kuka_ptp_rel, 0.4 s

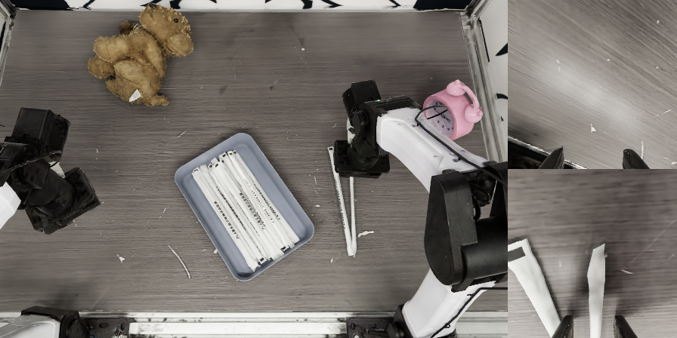R joints 12 111 71 -53 0 13, 324 -239 17, -5 -1 -100, -3 -100 1, 27. L joints -5 79 61 -70 -1 -39, 216 282 121, -2 0 -100, 55 -84 -1, 40. Camera 52 -29 843, 32 0 -95, 0 -100 0

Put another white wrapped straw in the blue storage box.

R: PTP_REL {A1 -0.07, A2 0.43, A3 -1.00, A4 1.73, A5 -0.10, A6 -0.30}
R: GRIP(27.3)
L: GRIP(40.2)
